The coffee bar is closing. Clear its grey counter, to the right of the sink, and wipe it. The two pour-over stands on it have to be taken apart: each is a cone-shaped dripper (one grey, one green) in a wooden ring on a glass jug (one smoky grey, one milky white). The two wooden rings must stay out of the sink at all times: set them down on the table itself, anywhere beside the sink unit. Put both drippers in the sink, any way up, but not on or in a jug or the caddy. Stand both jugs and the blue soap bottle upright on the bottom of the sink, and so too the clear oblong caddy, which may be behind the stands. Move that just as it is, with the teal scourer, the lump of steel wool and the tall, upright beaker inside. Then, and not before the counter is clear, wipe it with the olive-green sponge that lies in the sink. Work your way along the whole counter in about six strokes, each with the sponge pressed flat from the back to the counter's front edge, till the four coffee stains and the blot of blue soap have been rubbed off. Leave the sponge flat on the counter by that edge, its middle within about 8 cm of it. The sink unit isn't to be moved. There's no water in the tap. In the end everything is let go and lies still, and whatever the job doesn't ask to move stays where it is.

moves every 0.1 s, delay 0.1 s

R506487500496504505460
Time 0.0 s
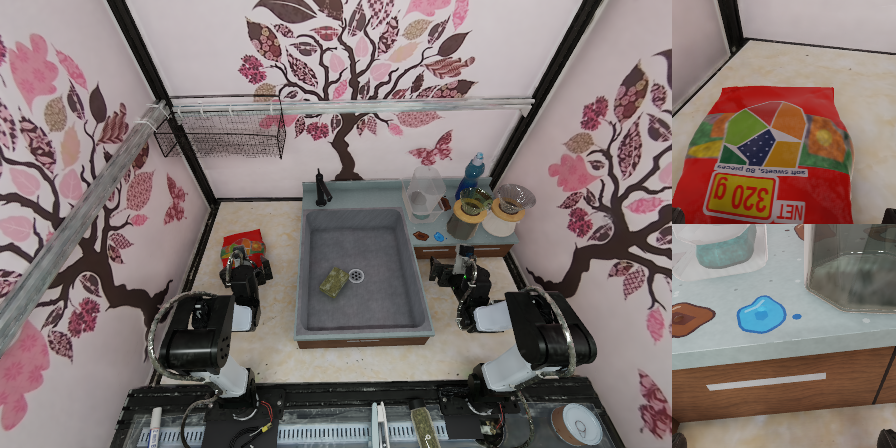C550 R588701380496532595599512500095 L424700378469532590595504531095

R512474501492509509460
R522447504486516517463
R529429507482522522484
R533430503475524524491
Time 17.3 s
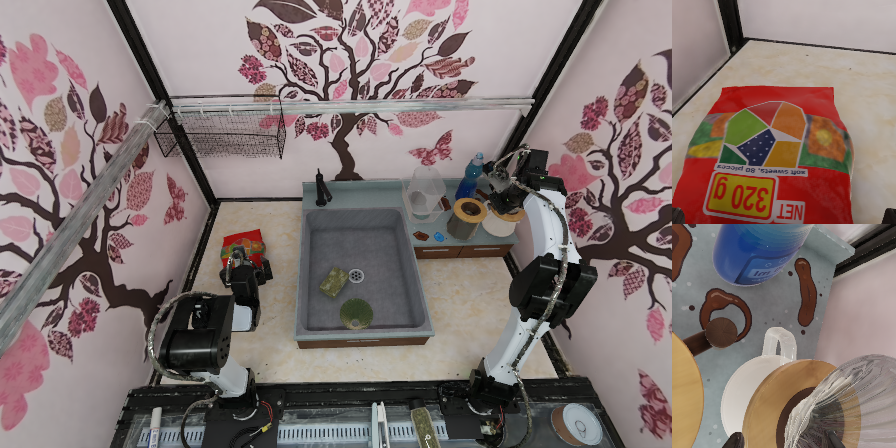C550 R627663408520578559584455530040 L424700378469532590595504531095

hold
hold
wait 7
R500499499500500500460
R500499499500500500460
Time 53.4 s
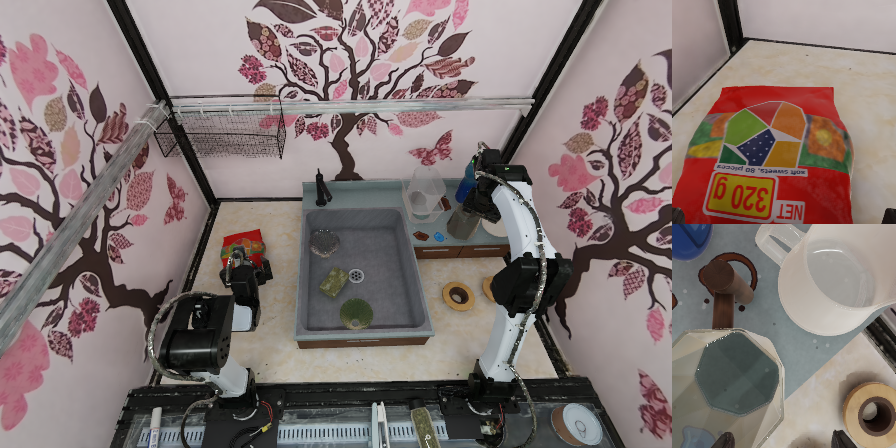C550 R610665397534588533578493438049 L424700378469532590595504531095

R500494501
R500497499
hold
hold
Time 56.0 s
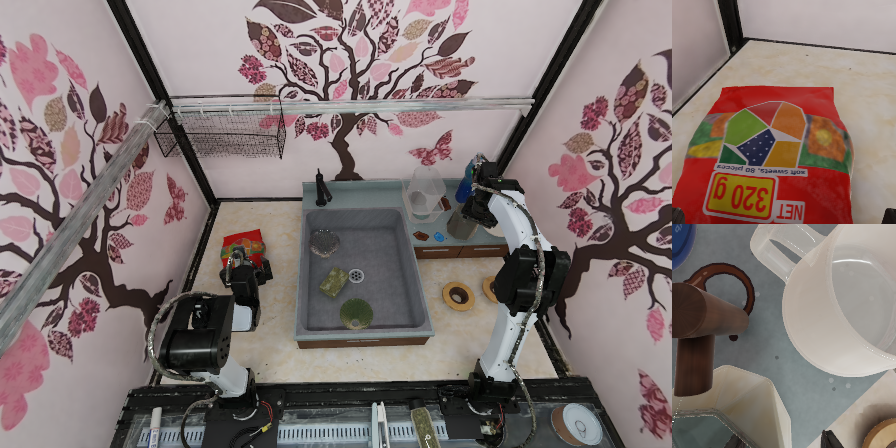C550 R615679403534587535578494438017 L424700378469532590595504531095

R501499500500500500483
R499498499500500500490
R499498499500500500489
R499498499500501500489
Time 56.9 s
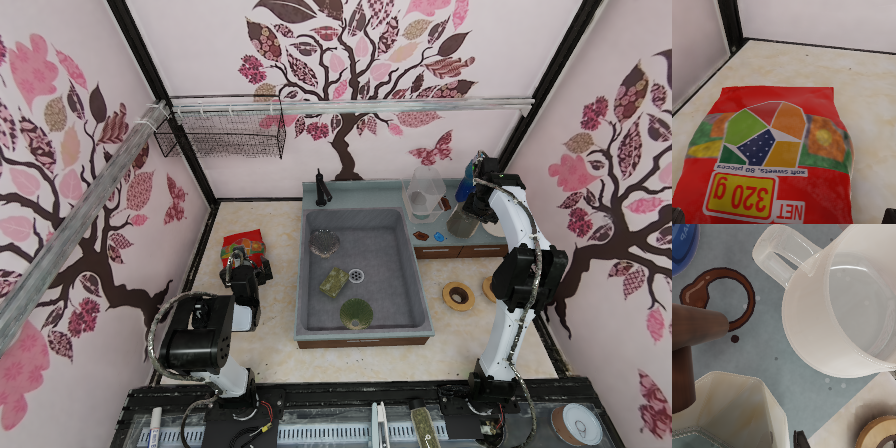C550 R615673404535587534579493439011 L424700378469532590595504531095

R499476495
R499490493
R500494495
R500492498
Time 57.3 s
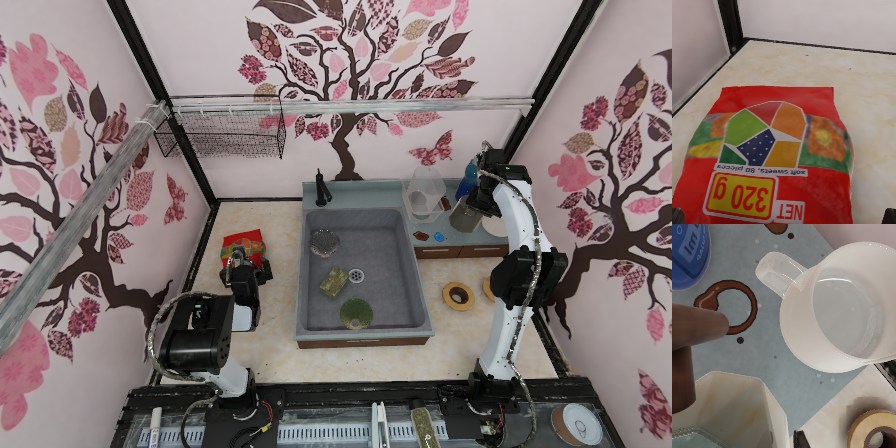C550 R615670403535588533579492439011 L424700378469532590595504531095

R500490500
R500489501
R501490501
R501492501
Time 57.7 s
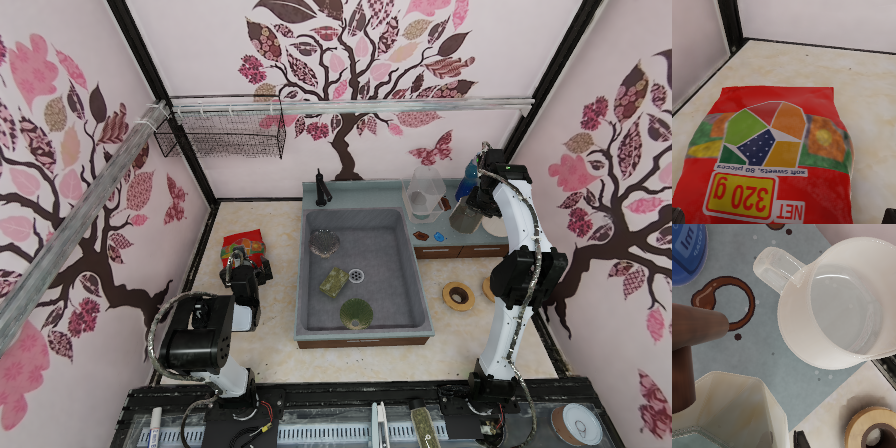C550 R615669403535588533579492439011 L424700378469532590595504531095

R501495500
R500496500
R500496500
R500497500
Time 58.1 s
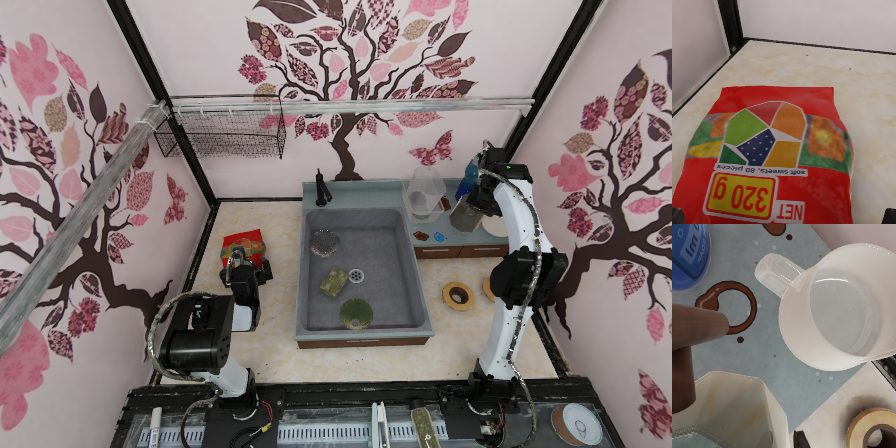C550 R615668403535588534578493438011 L424700378469532590595504531095

R501497499
R501497499
R501497499
R500497499
R500497499
R501497499
R501497499
R501497499
R500497500
R500498500
R500498500
R500498500
R490493490500496500490
R481488480500492500490
R472485472500490500490
R464485473500487500490
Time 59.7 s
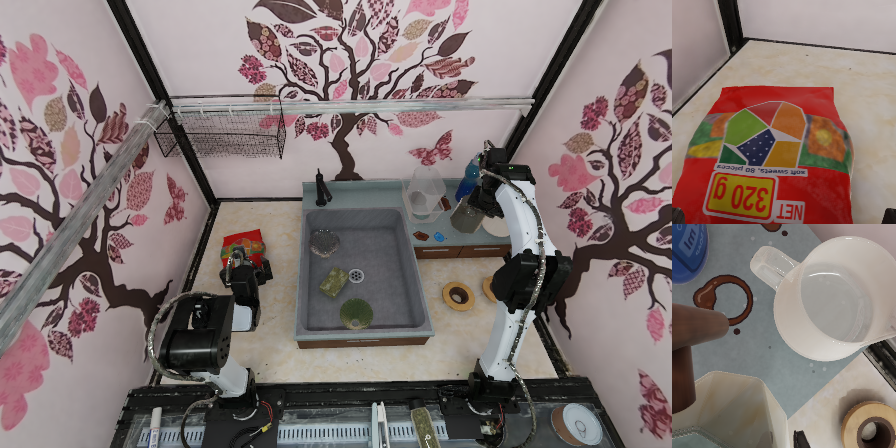C550 R613664397534587535580492440011 L424700378469532590595504531095

R449488480500478501490
R437494484498469501490
R424497486497460501490
R416497488497454501490
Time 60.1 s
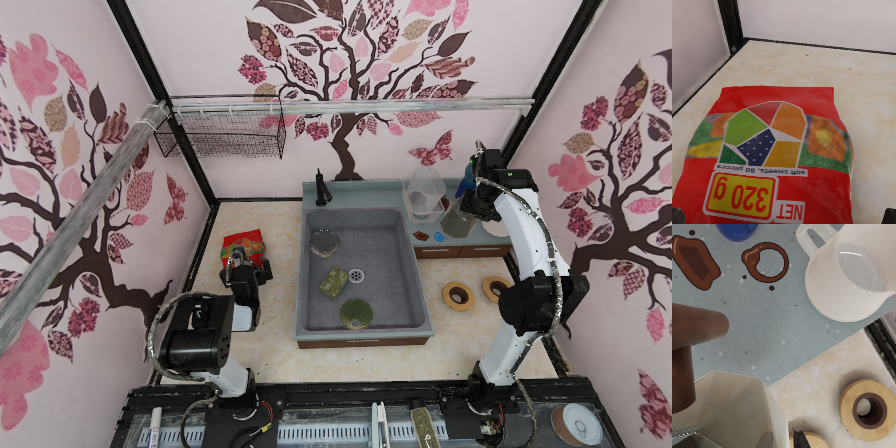C550 R596657389526586544592492461011 L424700378469532590595504531095

R413498487497451502490
R412500486497449502490
R415513478497447501490
R417523471497445501490
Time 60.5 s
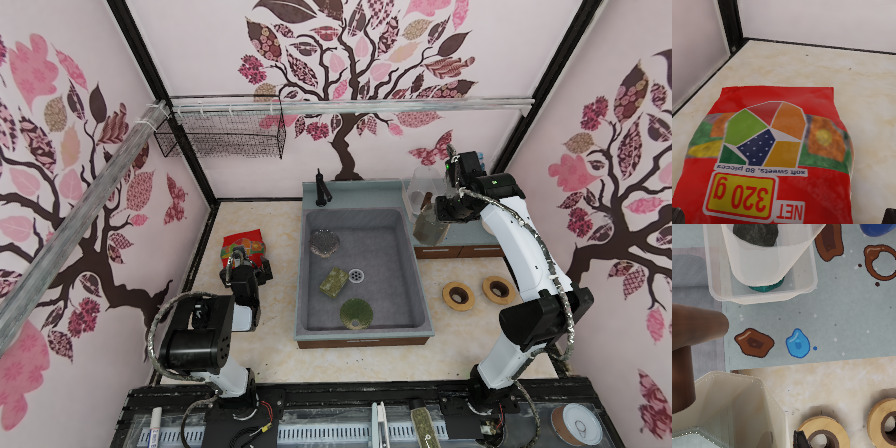C550 R570652383502586551599492509011 L424700378469532590595504531095

R428540462497448501490
R436547459498450502490
R449557458500456503490
R456561459501460504490
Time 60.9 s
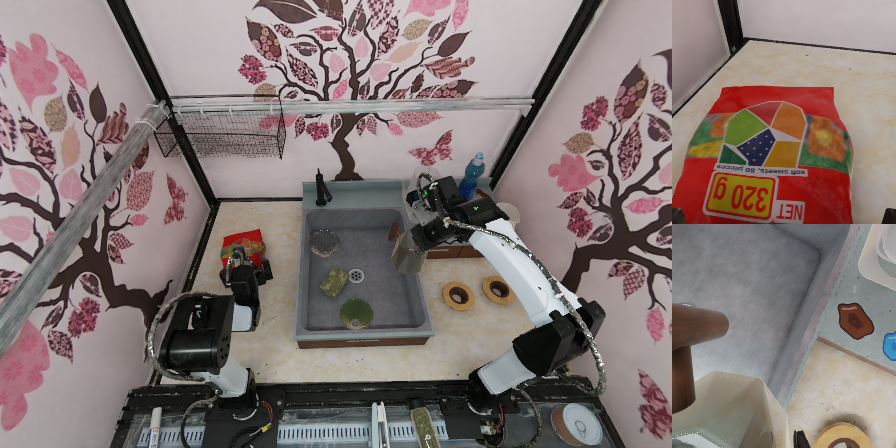C550 R554666366482589542584491553011 L424700378469532590595504531095

R462564460502464505490
R464564461502466505490
R466560466502470506490
R469556470502473506490
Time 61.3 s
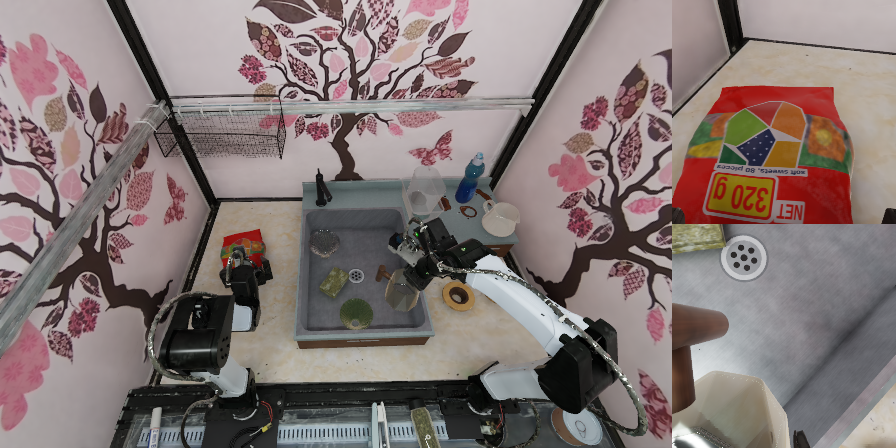C550 R548687350471590534564492577011 L424700378469532590595504531095

R474545483502481507490
R480538493501487506490
R483529500501492506490
R485528501500494506490
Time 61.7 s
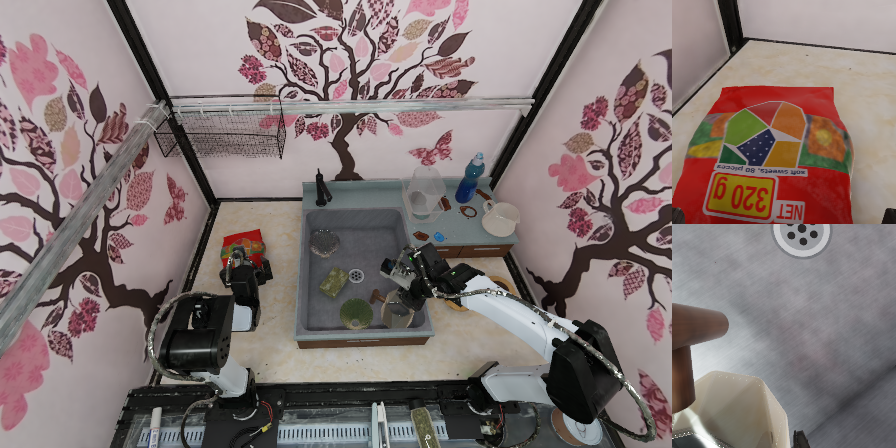C550 R545697347465588533554490583011 L424700378469532590595504531095

R487525498498494504490
R489522495496494503490
R490518494495495503490
R491517492494495502490
